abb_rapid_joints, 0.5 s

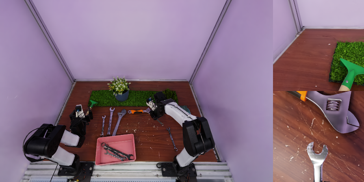R joints 17 93 62 -41 -8 -15, 322 -179 78, 22 21 -95, 56 -82 -5, 10. L joints -6 90 8 74 -22 4, 344 335 115, 95 28 -14, 27 -96 -12, 93. Camera -132 -65 886, 65 1 -76, 1 -100 -1
T_ROB_R: MoveAbsJ [17.3,92.8,61.6,-41.2,-7.7,-14.9], vmax, fine, tool0;
T_ROB_R: g_MoveTo 9.8;
T_ROB_L: MoveAbsJ [-5.6,89.9,7.9,73.9,-21.6,4.3], vmax, fine, tool0;
T_ROB_L: g_MoveTo 92.8;

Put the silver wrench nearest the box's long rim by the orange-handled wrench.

T_ROB_R: MoveAbsJ [7.0,99.3,65.1,-33.5,-9.5,-20.0], vmax, fine, tool0;
T_ROB_R: g_MoveTo 0.0;
